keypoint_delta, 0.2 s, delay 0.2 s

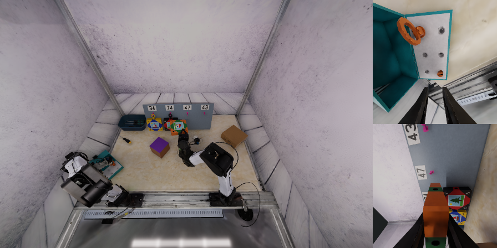R -28 712 547, -5 1 100, -12 99 -1, 30. L -563 805 268, -8 99 7, 78 11 -62, 24. Camera 893, 0 75 66, 100 0 0

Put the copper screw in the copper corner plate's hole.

R500500500497530499504471500 L503508498507498496513503489
